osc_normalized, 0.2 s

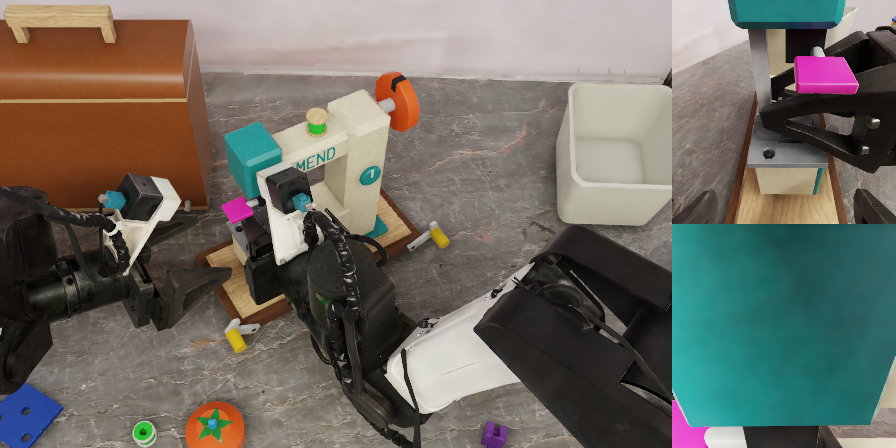R 391 54 131, 85 52 -6, 52 -86 -1, 30. L 354 113 114, 51 -82 -26, -85 -52 0, 75. Camera -29 0 681, 59 -4 -81, -2 -100 4

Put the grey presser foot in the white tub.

[0.001, 0.001, -0.002, 0.006, 0.002, -0.001, 0.74, 0.000, 0.000, 0.000, 0.000, 0.000, 0.000, -0.65]
